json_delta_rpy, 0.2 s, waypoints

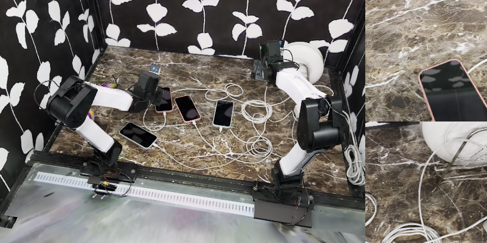R 373 -234 228, 78 -13 -61, -17 -98 -1, 91. L 326 213 125, 88 5 -48, -4 -98 -18, 34. Camera -642 -85 1025, 67 12 -74, 17 -98 -1

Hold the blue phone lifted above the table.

{"right": {"position": {"x": -15.6, "y": 44.6, "z": -37.4}, "rotation": {"roll": 2.0, "pitch": 19.1, "yaw": 1.3}}, "left": {"position": {"x": -42.0, "y": -53.9, "z": 0.9}, "rotation": {"roll": -1.9, "pitch": 6.2, "yaw": 1.0}}}
